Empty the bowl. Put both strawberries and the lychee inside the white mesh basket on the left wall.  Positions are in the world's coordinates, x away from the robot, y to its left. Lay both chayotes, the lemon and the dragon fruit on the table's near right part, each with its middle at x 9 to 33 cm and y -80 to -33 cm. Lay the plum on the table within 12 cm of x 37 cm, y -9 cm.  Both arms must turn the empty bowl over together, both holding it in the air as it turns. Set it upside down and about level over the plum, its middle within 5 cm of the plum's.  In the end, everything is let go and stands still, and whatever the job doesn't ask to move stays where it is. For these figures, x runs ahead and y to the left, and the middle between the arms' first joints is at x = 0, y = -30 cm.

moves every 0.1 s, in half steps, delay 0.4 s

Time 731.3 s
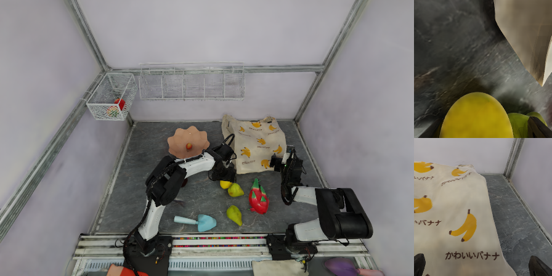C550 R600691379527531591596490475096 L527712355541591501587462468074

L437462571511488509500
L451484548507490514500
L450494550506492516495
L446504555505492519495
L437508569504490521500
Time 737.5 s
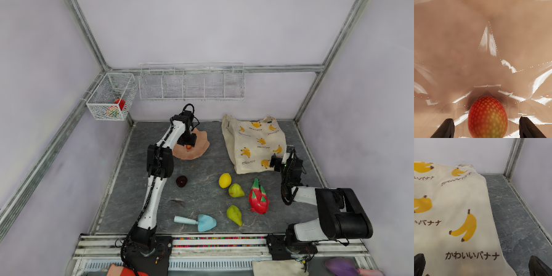C550 R600691379527531591596490475096 L471712413504599516598499482059

L501502503501500498495
L501504503500500500494
L498502504500500500494
L498502504500500500494
L499502502498500499494
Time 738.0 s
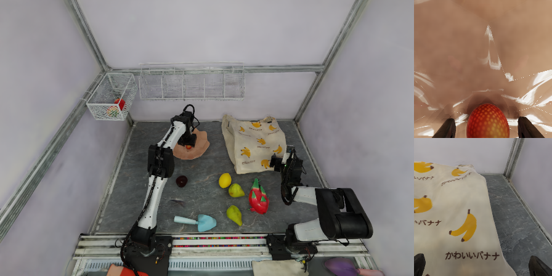C550 R600691379527531591596490475096 L471714414504599516598499482054

L498502499498500499494
L499500497498500499494
L497500497498498499494
L497502497498500499494
L500500496500500500494
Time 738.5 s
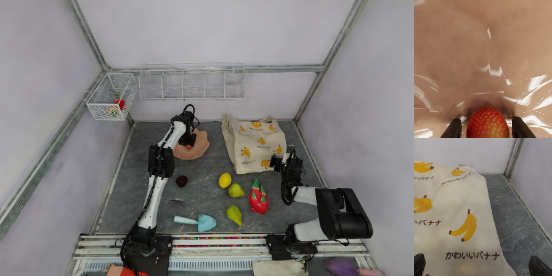C550 R600691379527531591596490475096 L471714415504598517598499482043

L502500496500500500494
L502500496500500500494
L501496498500500500494
L501496498500500500494
L501494498500500500495
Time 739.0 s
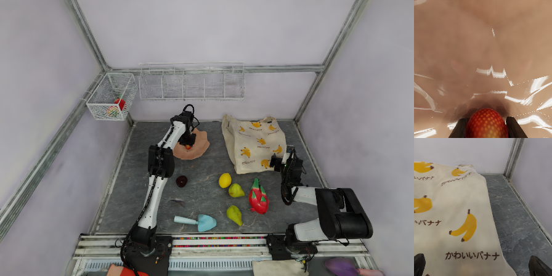C550 R600691379527531591596490475096 L471715415504599516598499482034

L501496498500500500495
L501496498500500500507
L501496498
L501496498
L501496498
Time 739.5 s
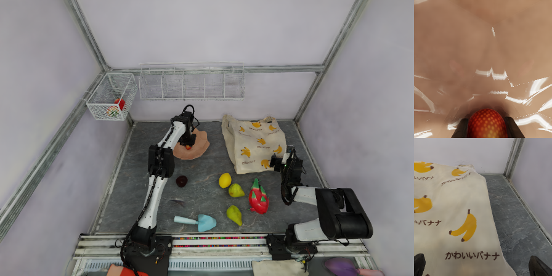C550 R600691379527531591596490475096 L471715414504599516598499482031

L501496498
L501496498
L501496498
L501496498
hold
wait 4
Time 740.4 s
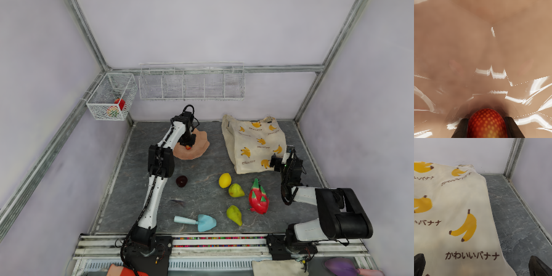C550 R600691379527531591596490475096 L471715414504599516598499482031

L500474500504500500500
L499450497507500499500
L496406498515500496500
L495370502525498493500
L480350515534496491500
L464346528541492492500
L442358542545490491500
L427372551545486491500
L422378549546486494500
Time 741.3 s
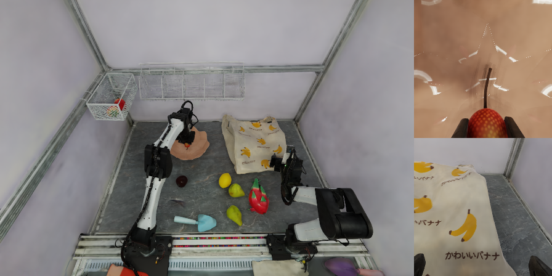C550 R600691379527531591596490475096 L470699411506597522598498482031

L426372549548488495500
L430364541552490496500
L429354539555490498500
L426352531555490500500
L423348527556490502500
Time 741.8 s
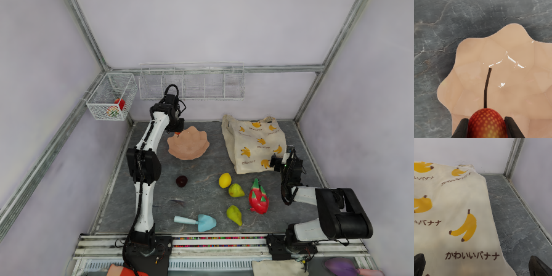C550 R600691379527531591596490475096 L456674414506590543600497492031

L424350519555490504500
L425352511555490504500
L427350503556490507500
L426344499558490508500
L424344495557490510500
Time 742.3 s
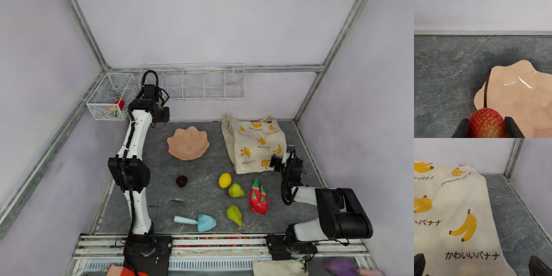C550 R600691379527531591596490475096 L443652414503578563600496500031

L420342494558488512500
L418368508552486512500
L419392521543486512500
L417410531538486512500
L439426535532492512500
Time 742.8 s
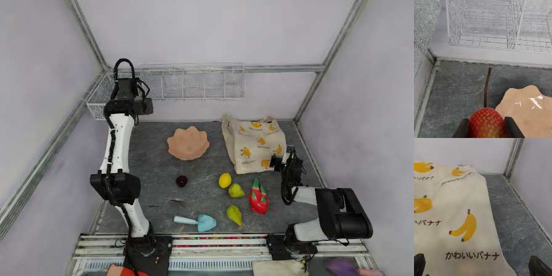C550 R600691379527531591596490475096 L427628408494560579600497509031

L433440545528490510500
L425454557526490509500
L409460563525486509500
L425466557522490510500
L427466551522490510500
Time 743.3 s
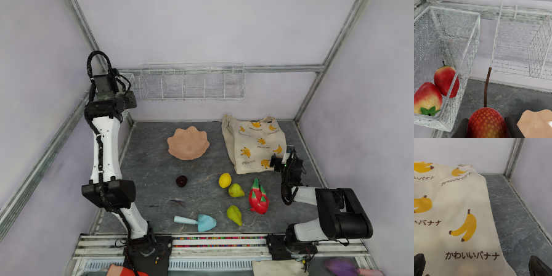C550 R600691379527531591596490475096 L412614405483547587598499520031

L423466547522490510500
L406464546523486512500
L420466544521490511500
L433484545518492510500
L446492544514496508500
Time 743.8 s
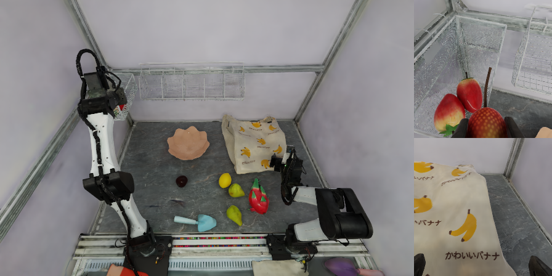C550 R600691379527531591596490475096 L399614411475544586596499529031

L447496542514496508500
L448492540514496508500
L458496536511498509500
L469492537511500509500
L476494535511500509500
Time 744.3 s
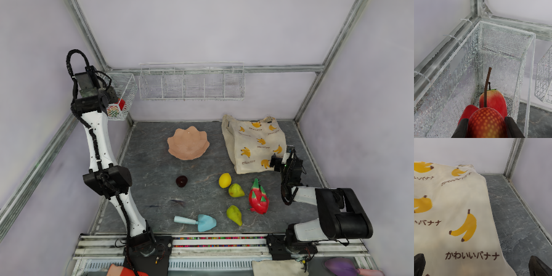C550 R600691379527531591596490475096 L388616413468544584593499536031

L479492534512500507500
L477496533510500507500
L474500535510500507500
L474504535510500507500
L475498533510500507500
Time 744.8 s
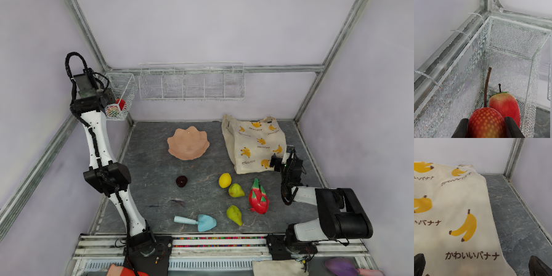C550 R600691379527531591596490475096 L383620415467545583593499538031

L477494532512500507500
L480486531512502507500
L480486531512502507524
L481484529514502508524
L482486527512502507514
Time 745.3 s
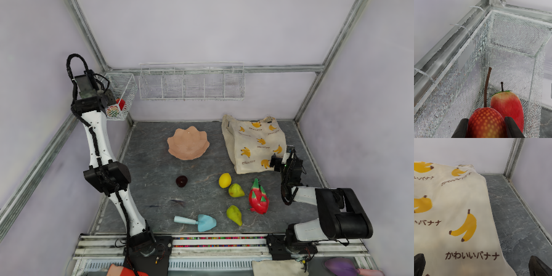C550 R600691379527531591596490475096 L382622416467547582592499538031

L485486524512502507500
L489488521510502507500
L495486515508502506500
L499488508505500504500
L500490504
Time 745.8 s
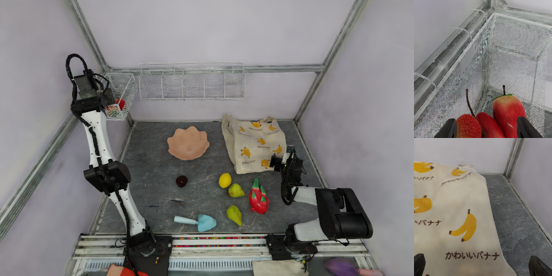C550 R600691379527531591596490475096 L381622417466545582592499538054

L502490501
L501490498
L502494496
hold
L501504498
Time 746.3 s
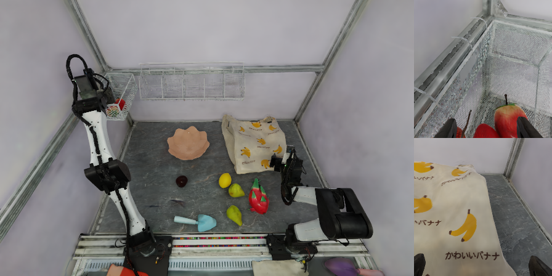C550 R600691379527531591596490475096 L379621420466542584593500538054

L501504498
L503504499
L503504499
hold
L501504498
L501504498
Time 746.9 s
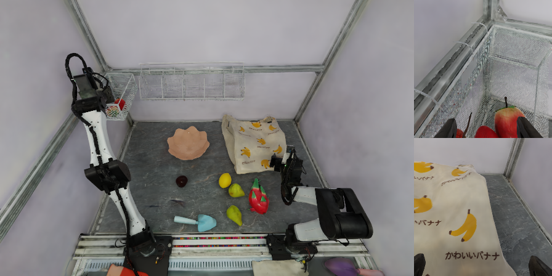C550 R600691379527531591596490475096 L379620420465541584592500538054

hold
hold
L501504498
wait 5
L508472492506502501500
L515444485514502504500
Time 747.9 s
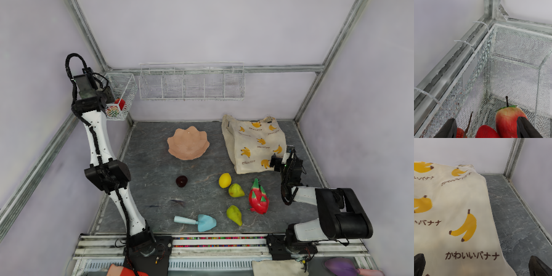C550 R600691379527531591596490475096 L379621419465541584592501538054

L544438480512508503500
L570434474510512502500
L594432469506516501500
L605446465502518501500
L601464463496518498500
L596478461493518497500
L566484470494512498500
L566496470492514499500
L572502466491518500500
